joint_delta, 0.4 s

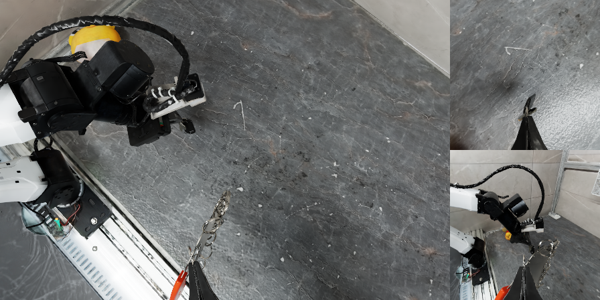R joints 80 49 53 -15 18 3, 105 -2 356, 46 87 -18, 89 -46 1, 1. L joints -13 55 39 -41 10 17, 241 222 128, 47 -28 -84, -53 -85 -1, 2. Camera 145 -2 750, 19 18 -97, 70 -71 0

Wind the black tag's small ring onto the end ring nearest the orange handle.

R500500500500500500499 L468585466576439413498
